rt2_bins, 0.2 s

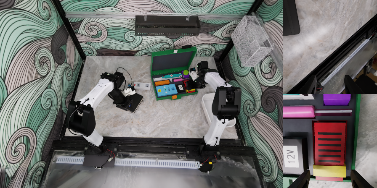R 430 -284 58, 25 10 -96, 21 -98 -5, 67. L 204 137 151, -30 -48 -82, -34 -75 57, 45. Camera -159 45 956, 50 3 -86, 3 -100 -1

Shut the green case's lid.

0 136 130 138 121 115 153 73 128 128 128 128 128 128 129
